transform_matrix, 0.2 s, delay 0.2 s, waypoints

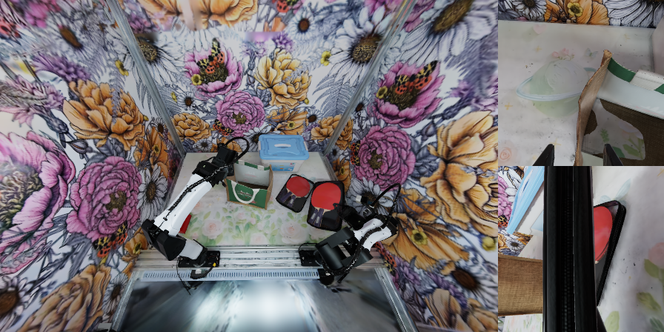R 201 -388 174, 86 31 -41, -11 -65 -75, 16. L 352 180 301, 72 7 -69, 9 -100 0, 37. Camera -138 59 882, 65 -1 -76, -1 -100 0
right matrix: 0.500 -0.115 0.858 0.201 -0.689 -0.653 0.314 -0.388 0.524 -0.749 -0.405 0.174; gripper: 0.016
left matrix: 0.685 0.087 0.723 0.352 0.056 -0.996 0.066 0.180 0.726 -0.005 -0.687 0.301; gripper: 0.037

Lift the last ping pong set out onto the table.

right matrix: 0.454 -0.180 0.873 0.188 -0.801 -0.511 0.311 -0.400 0.390 -0.841 -0.376 0.124; gripper: 0.000
left matrix: 0.680 0.098 0.727 0.324 0.064 -0.995 0.074 0.226 0.731 -0.003 -0.683 0.320; gripper: 0.046
